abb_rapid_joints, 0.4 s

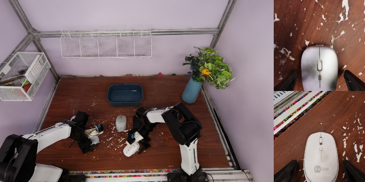R joints 35 113 59 -43 -44 -100, 177 -41 18, -47 52 -72, 75 66 -1, 88. L joints -17 80 34 -37 6 41, 202 219 19, 7 -14 -99, -86 -51 2, 88. Camera -127 -50 886, 63 -1 -77, -2 -100 0
T_ROB_R: MoveAbsJ [34.7,113.4,59.3,-43.4,-44.0,-99.7], vmax, fine, tool0;
T_ROB_R: g_MoveTo 88.0;
T_ROB_L: MoveAbsJ [-17.0,80.0,34.4,-37.5,6.1,41.1], vmax, fine, tool0;
T_ROB_L: g_MoveTo 88.2;

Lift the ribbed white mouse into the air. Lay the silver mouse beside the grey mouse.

T_ROB_R: MoveAbsJ [34.7,113.7,59.3,-42.7,-44.2,-99.4], vmax, fine, tool0;
T_ROB_R: g_MoveTo 88.3;
T_ROB_L: MoveAbsJ [-17.1,80.0,34.4,-37.5,5.9,41.1], vmax, fine, tool0;
T_ROB_L: g_MoveTo 88.4;
